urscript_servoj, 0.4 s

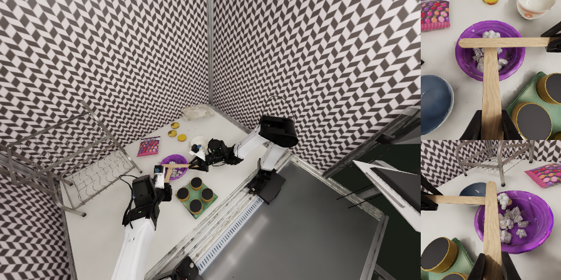R joints 33 89 25 42 -18 7, 301 -47 108, 57 73 -37, 71 -67 -23, 19. L joints -28 74 43 -15 12 13, 296 109 130, 49 -50 -71, -71 -70 1, 19. Camera -33 141 765, 45 -45 -77, -71 -71 0
servoj([0.5769, 1.5475, 0.4324, 0.7296, -0.3189, 0.1227]) # right
rq_move(203) # right
servoj([-0.4894, 1.2963, 0.7452, -0.2583, 0.2143, 0.2312]) # left
rq_move(203) # left

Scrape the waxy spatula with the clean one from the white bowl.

servoj([0.4358, 1.6470, 0.4473, 0.7299, -0.4609, 0.0461]) # right
rq_move(255) # right
servoj([-0.4894, 1.2970, 0.7452, -0.2597, 0.2140, 0.2312]) # left
rq_move(255) # left
